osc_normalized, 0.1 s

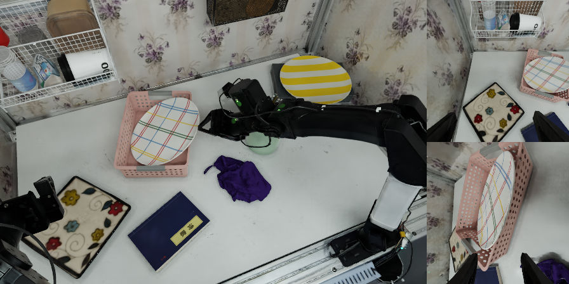R 404 -1 139, 53 56 -63, 0 -75 -67, 51. L 257 396 331, 86 0 -51, 0 -100 1, 88. Camera -50 161 779, 53 -20 -83, -36 -93 0

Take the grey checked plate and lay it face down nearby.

[0.033, 0.025, -0.031, 0.072, 0.077, -0.079, -0.01, 0.000, 0.000, 0.000, 0.000, 0.000, 0.000, -1.00]
